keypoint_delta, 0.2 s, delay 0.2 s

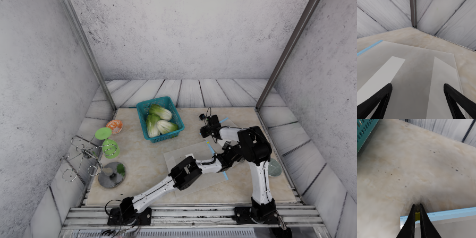R 171 860 654, -29 73 62, 88 -5 47, 11. L 381 863 514, 57 36 74, 79 1 -62, 96. Camera 878, 0 75 66, 100 0 0

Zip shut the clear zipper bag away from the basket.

R486497498496493505485495499 L492522502493519497493512496
